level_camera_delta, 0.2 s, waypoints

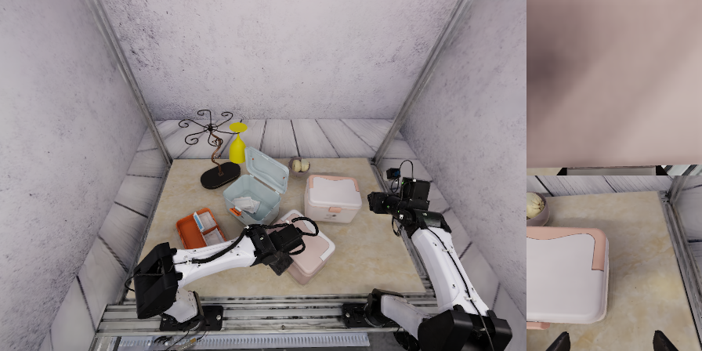R 420 655 457, 4 65 76, 100 0 -5, 61. L 63 772 278, 25 94 22, 65 0 -76, 43. Camera 900, 1 76 65, 100 -1 0

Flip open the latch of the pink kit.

R500500500500500500501 L514487507518497477496
